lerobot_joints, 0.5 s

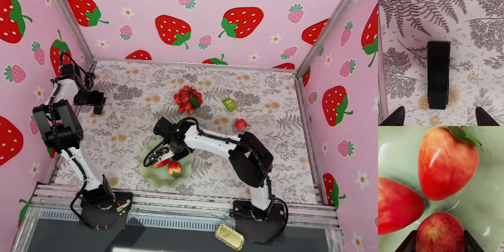R joints 60 112 82 -47 -1 -67, 205 54 62, 9 19 -98, 79 58 19, 51. L joints 21 116 90 -48 5 20, 422 450 73, 29 1 -96, 0 -100 -1, 79. Camera -137 -30 959, 47 3 -88, 7 -100 1
{"right_j1.pos": 60.0, "right_j2.pos": 112.2, "right_j3.pos": 81.9, "right_j4.pos": -47.3, "right_j5.pos": -0.7, "right_j6.pos": -67.2, "right_grip.pos": 53, "left_j1.pos": 20.6, "left_j2.pos": 116.2, "left_j3.pos": 89.7, "left_j4.pos": -47.9, "left_j5.pos": 5.1, "left_j6.pos": 20.4, "left_grip.pos": 82}

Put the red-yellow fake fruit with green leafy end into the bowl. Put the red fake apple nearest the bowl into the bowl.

{"right_j1.pos": 59.9, "right_j2.pos": 114.0, "right_j3.pos": 81.9, "right_j4.pos": -47.3, "right_j5.pos": -1.6, "right_j6.pos": -67.7, "right_grip.pos": 42, "left_j1.pos": 21.1, "left_j2.pos": 116.2, "left_j3.pos": 90.8, "left_j4.pos": -47.1, "left_j5.pos": 6.4, "left_j6.pos": 20.6, "left_grip.pos": 83}
